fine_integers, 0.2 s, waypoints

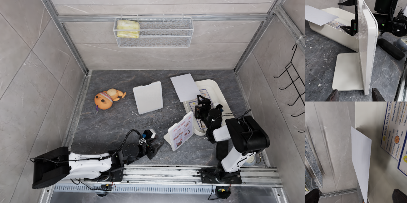R 396 -221 111, 95 24 -20, -19 -4 -98, 93. L 146 16 143, 54 -80 -26, -76 -60 24, 43. Camera -104 28 932, 52 3 -85, 2 -100 -2
39623,-22056,11071,-14745,11513,-9357,9339,14601,1595,14314,19209,-7242,12901,4342

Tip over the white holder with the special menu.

39631,-22055,11051,-14741,11608,-9320,9400,14775,-66,16109,18886,-6433,13510,4440
